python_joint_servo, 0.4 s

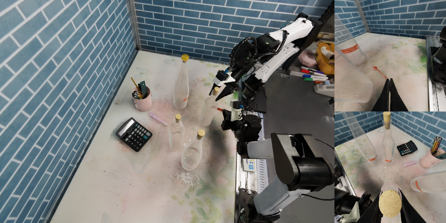R joints 43 56 50 -35 -6 -6, 216 -85 231, 49 59 -64, 78 -63 2, 32. L joints -77 105 31 55 -17 -2, 138 -113 90, 47 -83 -31, -88 -48 -6, 3. Camera 307 383 795, 13 -52 -85, -97 -24 0
right.servo_j([0.752, 0.981, 0.877, -0.605, -0.101, -0.112])
right.gripper.move(0.032)
left.servo_j([-1.348, 1.837, 0.539, 0.966, -0.290, -0.036])
left.gripper.move(0.003)

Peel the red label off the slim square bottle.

right.servo_j([0.755, 0.990, 0.866, -0.652, -0.110, -0.111])
right.gripper.move(0.000)
left.servo_j([-1.299, 1.654, 0.533, 0.577, -0.099, 0.555])
left.gripper.move(0.000)
